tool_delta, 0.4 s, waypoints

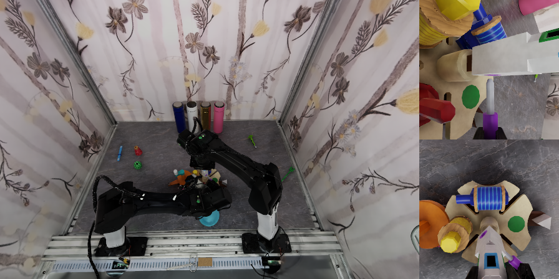R -21 692 422, 5 96 26, 99 -3 -10, 22. L 16 763 373, 17 55 82, 49 -76 42, 10. Camera 877, 0 77 64, 100 0 0

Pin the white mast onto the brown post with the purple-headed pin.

R500500500500500500478 L502502499500500499490
